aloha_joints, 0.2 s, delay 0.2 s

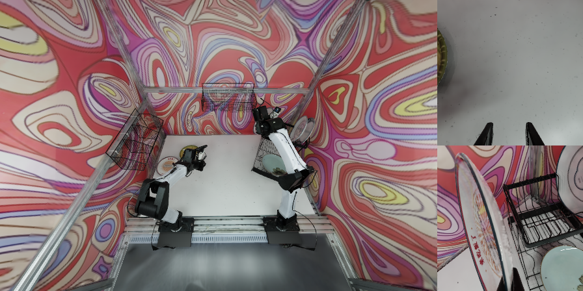R joints 23 114 136 -71 44 50, 469 -239 370, 70 -48 -54, -64 -75 -16, 5. L joints -14 86 49 -14 14 2, 362 172 106, 53 -37 -76, -40 -90 16, 30. Camera -120 63 892, 64 -1 -77, 0 -100 0
[-0.243, 1.501, 0.853, -0.241, 0.241, 0.036, 0.32, 0.393, 1.993, 2.368, -1.239, 0.774, 0.880, 0.05]

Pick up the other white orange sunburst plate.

[-0.236, 1.494, 0.799, -0.341, -0.010, 0.206, 0.32, 0.319, 1.954, 2.415, -1.018, 0.966, 0.643, 0.00]
